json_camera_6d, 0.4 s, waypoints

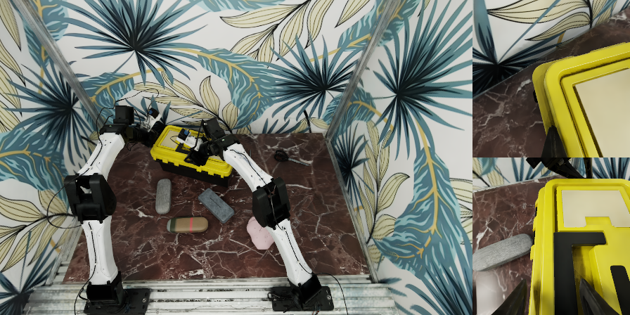R -189 -9 939, -75 19 63, 29 -77 58, 54. L -338 -90 1010, 39 -3 92, 83 44 -34, 0. Camera 925, 0 -60 -80
{"right": {"position": [-0.189, -0.009, 0.939], "rotation": [-0.594, -0.612, -0.521, 0.285, -0.767, 0.575], "gripper": 0.054}, "left": {"position": [-0.338, -0.090, 1.010], "rotation": [0.396, -0.897, -0.197, 0.832, 0.441, -0.336], "gripper": 0.000}}

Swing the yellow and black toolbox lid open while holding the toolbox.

{"right": {"position": [-0.186, -0.006, 0.945], "rotation": [-0.597, -0.617, -0.512, 0.288, -0.761, 0.582], "gripper": 0.054}, "left": {"position": [-0.339, -0.093, 1.010], "rotation": [0.398, -0.896, -0.198, 0.833, 0.443, -0.331], "gripper": 0.000}}
